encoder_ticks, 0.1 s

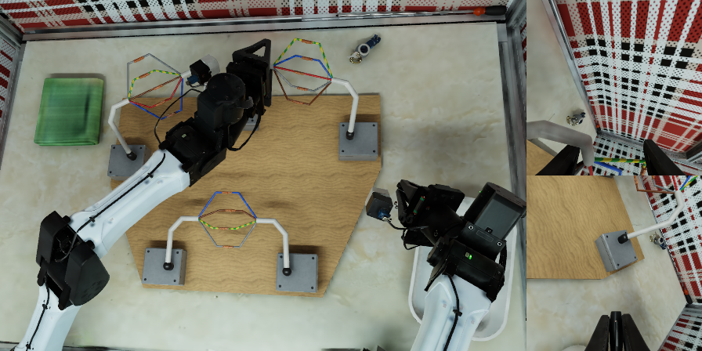R joints -32 74 44 -28 -43 -95, 310 -368 140, 69 36 -63, 72 -40 56, 10. L joints -43 145 125 1 -18 -98, 558 -135 175, 88 -37 -31, 30 -9 95, 58. Camera 123 -238 942, 26 14 -95, 0 -99 -14
1679,2893,2543,1724,1562,968,10,1564,3697,3466,2061,1840,928,58

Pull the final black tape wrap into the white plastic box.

1608,2867,2538,1631,1631,891,0,1558,3624,3366,2061,1835,922,58
